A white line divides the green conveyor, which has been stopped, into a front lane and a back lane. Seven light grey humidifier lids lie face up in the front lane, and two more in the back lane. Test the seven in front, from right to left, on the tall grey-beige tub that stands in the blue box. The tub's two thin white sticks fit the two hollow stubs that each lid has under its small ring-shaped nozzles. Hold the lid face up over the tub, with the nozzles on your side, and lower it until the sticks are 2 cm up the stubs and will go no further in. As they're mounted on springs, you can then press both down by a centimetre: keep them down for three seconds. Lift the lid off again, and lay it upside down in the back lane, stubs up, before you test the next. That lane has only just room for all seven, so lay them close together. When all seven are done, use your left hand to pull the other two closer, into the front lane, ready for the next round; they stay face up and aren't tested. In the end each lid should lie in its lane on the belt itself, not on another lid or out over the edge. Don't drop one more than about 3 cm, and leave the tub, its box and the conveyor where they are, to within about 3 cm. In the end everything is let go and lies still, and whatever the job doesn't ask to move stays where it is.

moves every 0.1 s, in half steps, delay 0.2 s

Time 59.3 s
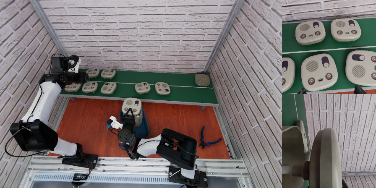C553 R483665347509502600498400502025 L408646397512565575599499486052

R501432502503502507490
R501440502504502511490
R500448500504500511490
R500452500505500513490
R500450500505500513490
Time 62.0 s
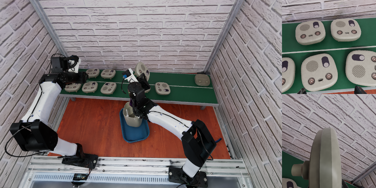C553 R503636391512509599587451494025 L408646397512565575599499486052

R597574610485514628490
R604572597485520628490
R609574588487522627490
R615576575487526627490
R620576567487530627490
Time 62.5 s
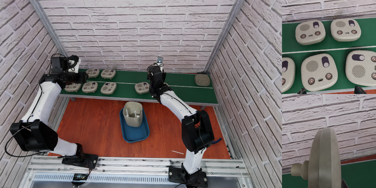C553 R526645411514523596597517482025 L408646397512565575599499486052

R623574557490532624490
R625574550494534623490
R622588538496536617490
R620602533497536613490
R608614524496534596490
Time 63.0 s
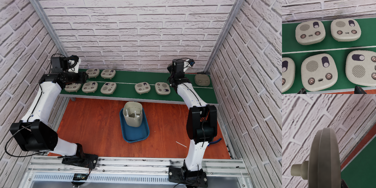C553 R557654423515536592553576462025 L408646397512565575599499486052

R600616519495530581490
R567602519498522556490
R542588520499514537490
R517572521502506521490
R502564521502500510490
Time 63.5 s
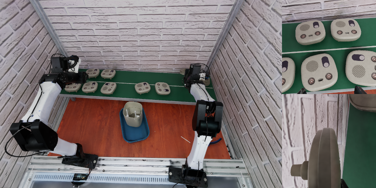C553 R583673425517547586496588453025 L408646397512565575599499486052

R496552517502498506490
R497546514
R497540510
R497540508
R495540504
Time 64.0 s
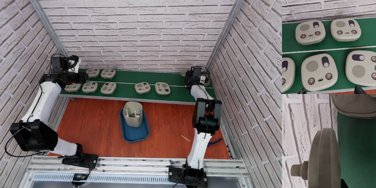C553 R583678428515547587491588454025 L408646397512565575599499486052

R497542503
R497542503
R496544501
R496540501
R497528499
